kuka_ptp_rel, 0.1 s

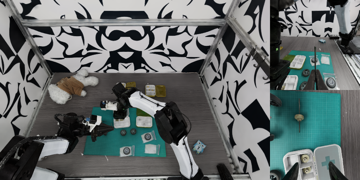R joints 41 128 104 -46 -13 -46, 366 53 64, 10 38 -92, 100 -5 9, 50. L joints -17 84 20 58 66 7, 226 65 167, 7 -100 -7, -100 -7 0, 1. Camera -109 -33 892, 62 -3 -79, -2 -100 2

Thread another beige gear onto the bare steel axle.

R: PTP_REL {A1 -0.18, A2 -0.25, A3 -0.56, A4 -0.14, A5 -0.04, A6 0.00}
R: GRIP(50.5)
L: GRIP(0.0)
